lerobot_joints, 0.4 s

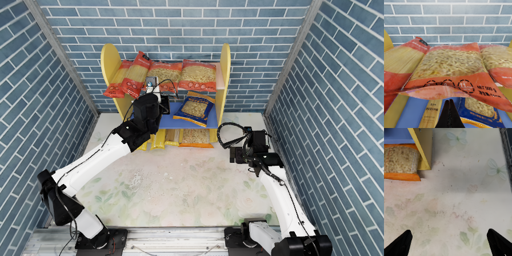R joints 3 63 56 -44 2 1, 299 -296 199, 62 0 -79, 0 -100 0, 92. L joints -42 94 94 -6 -39 -5, 435 60 426, 100 -3 -9, -3 -100 1, 0. Camera -123 -65 881, 64 -1 -77, -1 -100 0
{"right_j1.pos": 2.6, "right_j2.pos": 62.8, "right_j3.pos": 55.5, "right_j4.pos": -44.1, "right_j5.pos": 1.9, "right_j6.pos": 1.4, "right_grip.pos": 99, "left_j1.pos": -41.8, "left_j2.pos": 94.5, "left_j3.pos": 94.2, "left_j4.pos": -6.3, "left_j5.pos": -39.5, "left_j6.pos": -5.5, "left_grip.pos": 0}

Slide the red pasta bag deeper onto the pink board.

{"right_j1.pos": 2.6, "right_j2.pos": 62.8, "right_j3.pos": 55.5, "right_j4.pos": -44.1, "right_j5.pos": 1.9, "right_j6.pos": 1.4, "right_grip.pos": 100, "left_j1.pos": -39.3, "left_j2.pos": 100.0, "left_j3.pos": 100.5, "left_j4.pos": -7.1, "left_j5.pos": -36.6, "left_j6.pos": -3.8, "left_grip.pos": 0}
